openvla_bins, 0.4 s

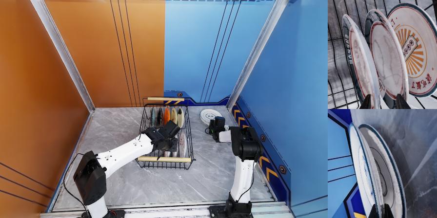R 364 108 1049, 14 -24 96, -10 96 26, 5. L 40 200 760, 30 35 89, 95 1 -32, 30. Camera 852, 1 -70 -71

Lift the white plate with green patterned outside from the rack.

128 128 129 128 127 128 55 113 126 125 127 146 111 3
